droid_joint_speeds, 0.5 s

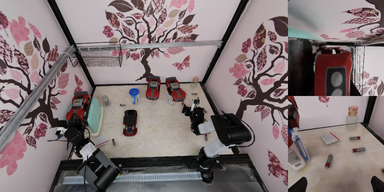R joints 5 91 16 58 15 7, 374 -315 107, 94 -17 -29, -19 -98 -4, 92. L joints 50 54 9 45 23 -91, 252 496 219, 90 44 0, -1 1 100, 36. Camera -150 49 860, 65 0 -76, -3 -100 -3

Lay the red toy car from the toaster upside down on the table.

[0.00, 0.00, 0.00, 0.00, 0.00, 0.00, 0.00, -0.01, -0.18, 0.14, -0.36, -0.02, 0.00, 1.00]
